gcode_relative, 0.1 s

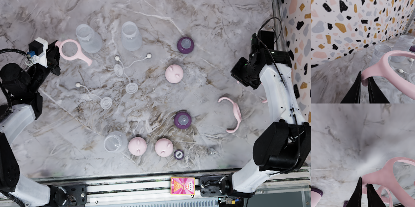R 386 -375 50, 0 -1 -100, -65 -76 0, 11. L 521 256 124, 85 -48 -21, -50 -86 -3, 11. Camera 221 -45 943, 10 -2 -99, -6 -100 1

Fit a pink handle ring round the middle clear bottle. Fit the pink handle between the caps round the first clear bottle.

T1 G91 G1 X0.0 Y0.0 Z0.0 A0.0 B0.0 C0.0 S0.2
T2 G91 G1 X0.1 Y0.1 Z0.4 A-0.1 B-0.3 C0.1 S0.4
